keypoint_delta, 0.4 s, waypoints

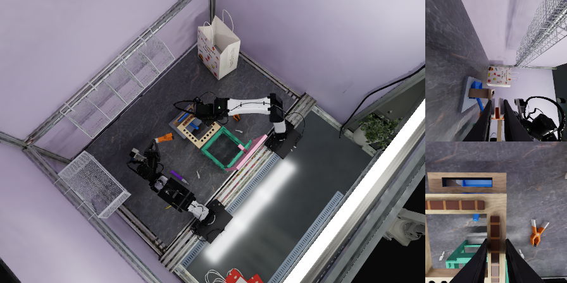R -23 1336 498, -24 94 23, 70 0 71, 28. L -295 1357 371, 5 8 100, -1 -100 8, 17. Camera 1498, 0 96 27, 100 0 0

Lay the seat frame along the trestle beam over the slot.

R490505513519501519480501480 L500500499499516500499481503
